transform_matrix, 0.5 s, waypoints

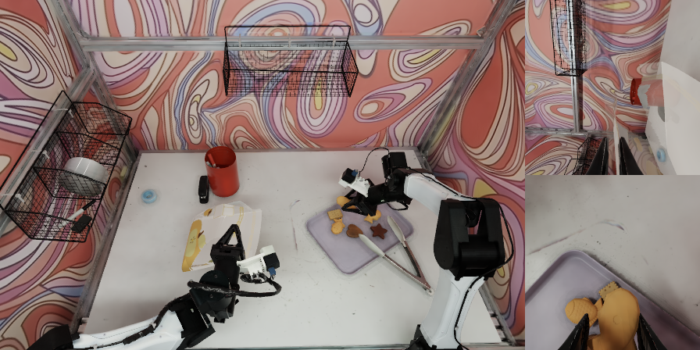R 433 -198 87, 23 64 -73, 92 -38 -4, 43. L 261 139 236, 99 -12 1, 0 -6 -100, 11. Camera -109 71 890, 64 0 -77, -1 -100 -1
right matrix: 0.306 0.924 0.231 0.433 0.666 -0.381 0.641 -0.198 0.680 -0.042 -0.732 0.087; gripper: 0.043
left matrix: -0.121 0.004 0.993 0.261 -0.991 -0.059 -0.120 0.139 0.058 -0.998 0.011 0.236; gripper: 0.011

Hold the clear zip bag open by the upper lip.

right matrix: 0.235 0.957 0.172 0.400 0.706 -0.290 0.646 -0.131 0.668 -0.031 -0.744 0.149; gripper: 0.000
left matrix: -0.118 0.015 0.993 0.261 -0.991 -0.072 -0.117 0.141 0.070 -0.997 0.024 0.238; gripper: 0.000
